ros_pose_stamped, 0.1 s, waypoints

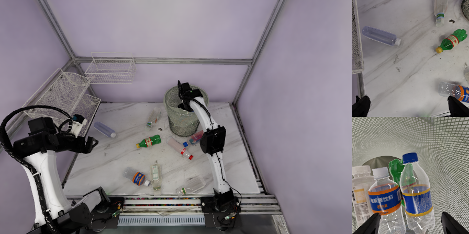R 519 -156 172, 43 -10 -90, 30 -92 25, 76. L 215 344 294, 57 -14 -81, -24 -97 0, 93. Camera -122 -56 880, 63 -2 -77, -1 -100 2
right_pose: {position: {x: 0.5194, y: -0.1557, z: 0.1718}, orientation: {x: 0.957, y: 0.178, z: 0.209, w: 0.090}}
right_gripper: {position: 0.0756}
left_pose: {position: {x: 0.2154, y: 0.3440, z: 0.2937}, orientation: {x: 0.944, y: -0.114, z: 0.308, w: 0.038}}
left_gripper: {position: 0.0925}

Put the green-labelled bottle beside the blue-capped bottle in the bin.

right_pose: {position: {x: 0.4973, y: -0.1422, z: 0.2547}, orientation: {x: 0.942, y: 0.172, z: 0.285, w: 0.044}}
left_pose: {position: {x: 0.2151, y: 0.3434, z: 0.2927}, orientation: {x: 0.944, y: -0.115, z: 0.307, w: 0.037}}
left_gripper: {position: 0.0927}
